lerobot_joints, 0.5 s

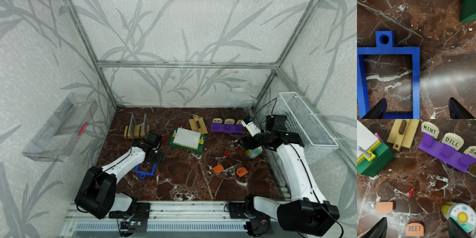R joints -8 70 70 -61 -19 -30, 290 -293 232, 51 25 -82, 44 -90 0, 72. L joints -23 80 47 -42 -5 -13, 254 199 69, 27 -5 -96, -18 -98 0, 76. Camera -115 62 886, 64 -1 -77, 0 -100 1
{"right_j1.pos": -8.5, "right_j2.pos": 69.7, "right_j3.pos": 70.4, "right_j4.pos": -61.4, "right_j5.pos": -18.5, "right_j6.pos": -30.2, "right_grip.pos": 76, "left_j1.pos": -22.8, "left_j2.pos": 79.8, "left_j3.pos": 47.5, "left_j4.pos": -41.5, "left_j5.pos": -4.7, "left_j6.pos": -13.0, "left_grip.pos": 80}

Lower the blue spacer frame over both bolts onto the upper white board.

{"right_j1.pos": -8.5, "right_j2.pos": 69.7, "right_j3.pos": 70.4, "right_j4.pos": -61.4, "right_j5.pos": -18.5, "right_j6.pos": -30.2, "right_grip.pos": 76, "left_j1.pos": -22.5, "left_j2.pos": 80.2, "left_j3.pos": 47.8, "left_j4.pos": -43.8, "left_j5.pos": -4.2, "left_j6.pos": -12.9, "left_grip.pos": 79}
